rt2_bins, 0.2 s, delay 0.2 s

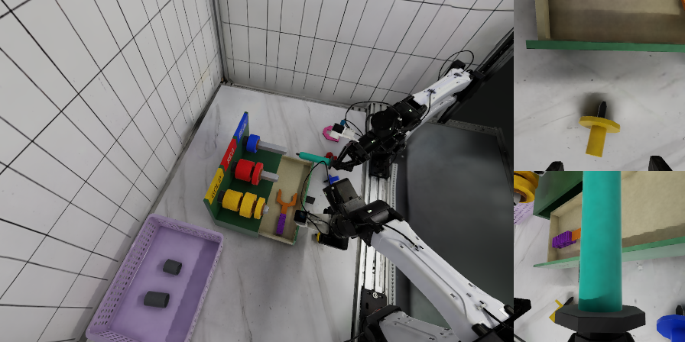R 180 -126 127, 60 57 -56, -1 -69 -72, 25. L 186 98 103, 18 -13 -98, 1 -99 13, 49. Camera 317 346 798, 15 -48 -86, -96 -28 -1

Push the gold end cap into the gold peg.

0 128 128 128 128 128 128 255 125 126 114 132 128 118 117
